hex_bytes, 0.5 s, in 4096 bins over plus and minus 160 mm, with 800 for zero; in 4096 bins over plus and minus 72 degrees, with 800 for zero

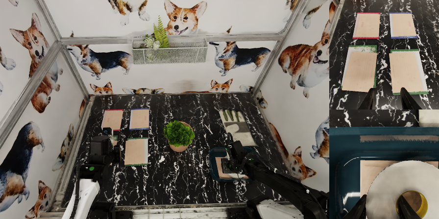R 307 851 348, 0 92 39, 100 -1 3, 45. L -240 738 382, -2 69 72, 100 0 3, 41. Camera 894, 0 77 64, 100 1 0

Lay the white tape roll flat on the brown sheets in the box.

7D47FC8678018038065818008008008008008008D2
